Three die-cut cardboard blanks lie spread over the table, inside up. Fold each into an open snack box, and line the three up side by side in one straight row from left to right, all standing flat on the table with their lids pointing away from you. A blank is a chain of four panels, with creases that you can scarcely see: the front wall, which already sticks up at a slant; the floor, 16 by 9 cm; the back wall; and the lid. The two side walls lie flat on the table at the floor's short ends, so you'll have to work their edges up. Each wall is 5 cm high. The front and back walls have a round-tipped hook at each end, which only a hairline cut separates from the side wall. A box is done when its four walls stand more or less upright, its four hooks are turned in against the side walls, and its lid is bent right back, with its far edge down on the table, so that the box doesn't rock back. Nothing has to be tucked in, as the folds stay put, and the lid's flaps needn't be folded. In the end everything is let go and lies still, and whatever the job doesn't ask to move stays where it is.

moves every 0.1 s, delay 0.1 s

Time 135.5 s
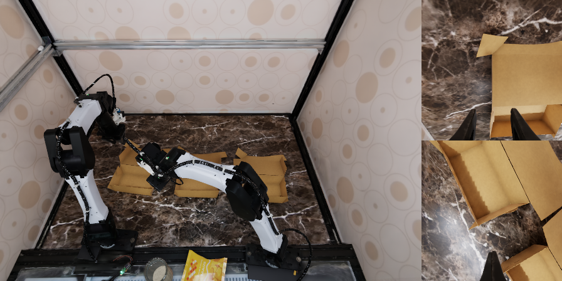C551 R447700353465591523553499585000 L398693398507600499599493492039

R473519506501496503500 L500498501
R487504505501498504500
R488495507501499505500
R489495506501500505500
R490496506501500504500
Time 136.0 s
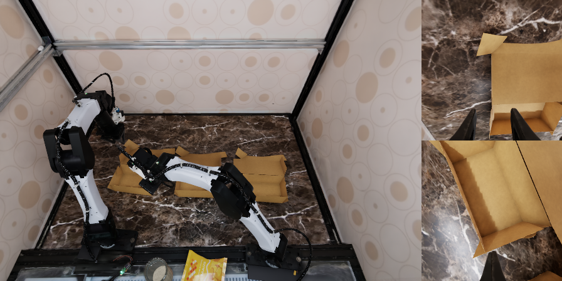C551 R440706354464591522549498587000 L398692398507600499599493492039

R492498505501500503500
R495501504
R498505502
R500506501
R501505500
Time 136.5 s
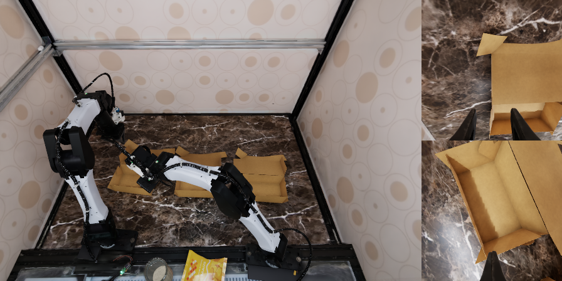C551 R438705355461589523549498587000 L398692398507600499599493492039

R501502501
hold
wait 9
R489502506 L500510500
R477504513 L500518500
R469509517 L501526498
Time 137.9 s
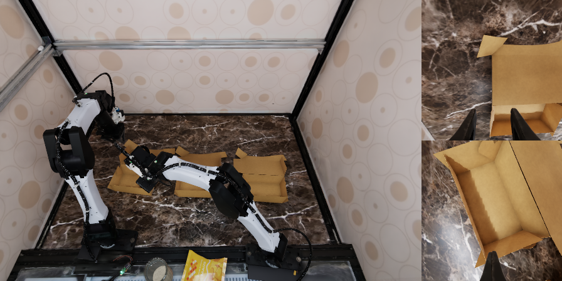C551 R435705356460589524548498587000 L398692399507600501599493492039

R473516515 L501530496
R483524510497500496500 L501529498499500500494
R489528507497500496500 L500527500500500501494
R494532503497500496500 L500526500500500500493
R494535502498500497500 L500526499
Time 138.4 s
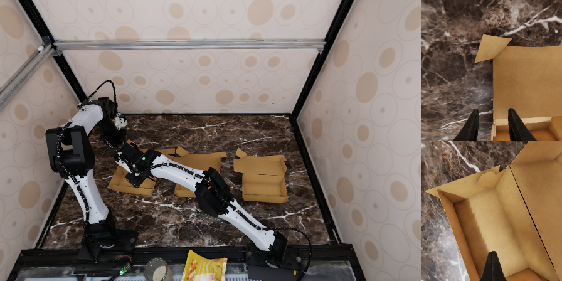C551 R422711363459588524548499587000 L398701398507600501599493492033

R494534503 L501522498499500500487
R492531504 L501518498499500500489
R492523504 L501513497499500500484
R494516503 L501510496498500500489
R496510502 L501509495497500500486
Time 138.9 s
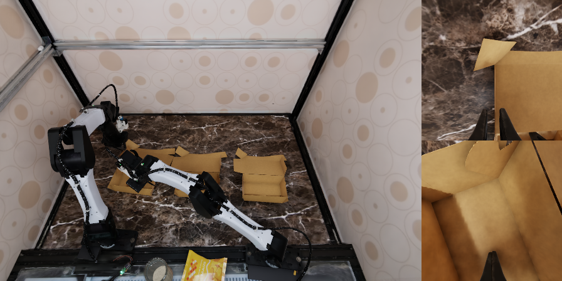C551 R421724364462590522548499587000 L398706399507600502599493492011

R497511501 L501508494497500500491
R500515500 L501508494
R501516500 L501507494
R502516499 L501506493
R501518499 L500504493
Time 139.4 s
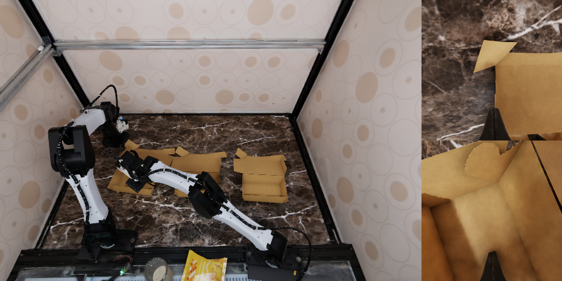C551 R419725365460589523548499587000 L398707399507600502599493492000

R501518499 L500503491497500500500
R501518499 L500502489495500500500
R501518499 L500502487494500501500
R501518499 L500502485493500501500
R501518499 L499502484492500501500
R501518499 L499502481491500501500
R501518499 L499502480490500501500
R501518499 L499503478490500501500
R501518499 L499504477487500501500
R501518499 L499506475484500501500
R501518499 L499506475484500501500
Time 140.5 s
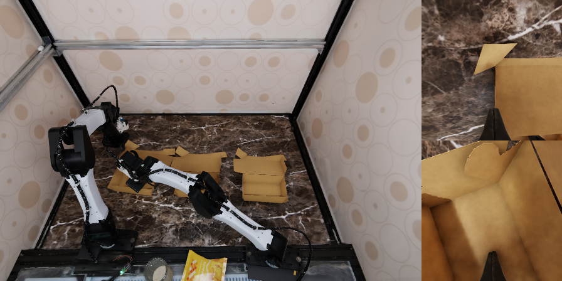C551 R419725365460589524548499587000 L398707399507600502599493492000

R501518499 L498507476485500502500
R501518499 L499507476487500502500
R501518499 L498507476488500502500
R501509499 L498507476488500502518
R501499499 L498506476488499502518
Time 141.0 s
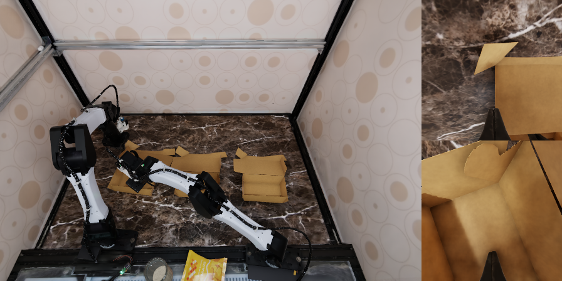C551 R419725365460589524548499587000 L398707399507600499599493492002

R508480495 L499495476488500501525
R514462492 L499484476488500500513
R523442487 L499471480490500500518
R527420485 L500457492496500500512
R526410485 L500463501501500500506
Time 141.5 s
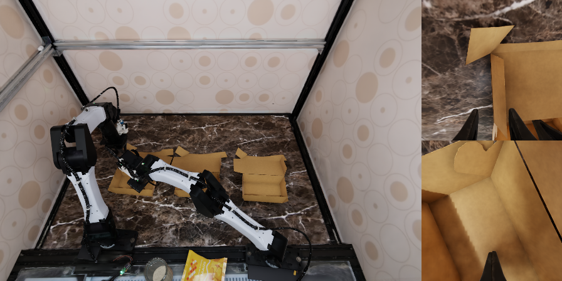C551 R424719362463590522548499588000 L397704392506599486600493493038

R526413486501500503500 L501475503
R525433486 L501487501
R525452486 L501489504504500500500
R539469485497503497514 L506479485514499500508
R556476484497506497513 L511469464523499500508
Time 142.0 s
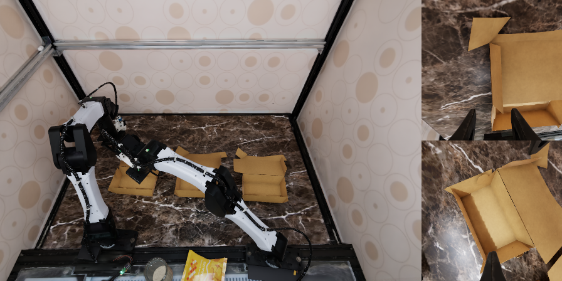C551 R431694359461589523548499588001 L397699390506598483600493493042

R573475483497509498523 L516454440534498500513
R573467489500512503513 L518440441544498501509
R576467492501514504520 L519444449546498500507
R580474490500515503513 L519452454541498499500
R585480488500515501520 L513470478528498498500
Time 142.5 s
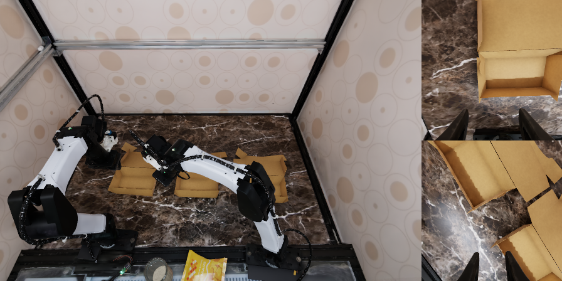C551 R462689351471594520557500582035 L403685359502598518600499493058

R588483486499516500513 L508483498516499498500
R585485485500515499515 L504492510508499498500
R582487484499514498508 L503496512505499498500
R578491483498513497500 L503493511507499498500
R575495482498512496500 L503490511509500498500
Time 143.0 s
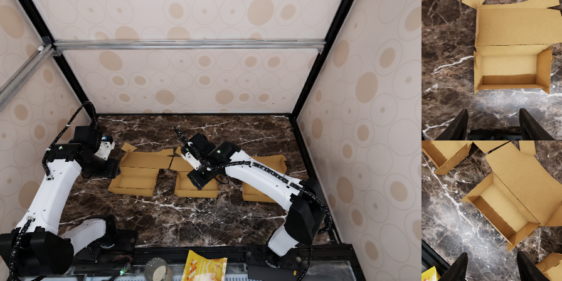C551 R495683347475594524571500570059 L405682354502596529600500494059

R551499485498507496500 L503491510508500499500
R528502487498503497500 L502493508506500499500
R511504491498500497500 L502497505503500499500
R507505492498499497500 L500499503
R507505493
